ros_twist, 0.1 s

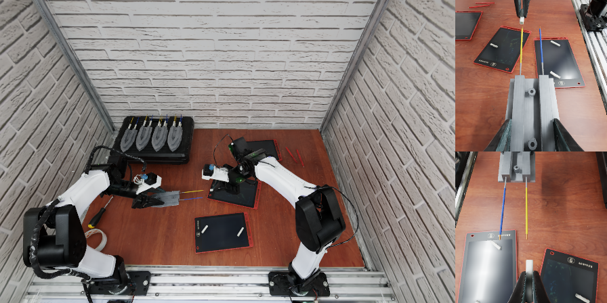R 288 -20 167, -3 67 -75, 100 5 0, 5. L 256 184 156, 5 -82 -58, -100 -8 2, 42. Camera -134 -58 910, 63 0 -78, 0 -100 1

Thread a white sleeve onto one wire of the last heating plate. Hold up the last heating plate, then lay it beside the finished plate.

right_twist: {linear: {x: 0.000, y: 0.000, z: 0.000}, angular: {x: 0.02, y: 0.00, z: -0.02}}
right_gripper: {position: 0.000}
left_twist: {linear: {x: 0.000, y: 0.000, z: 0.000}, angular: {x: 0.00, y: 0.00, z: 0.00}}
left_gripper: {position: 0.000}
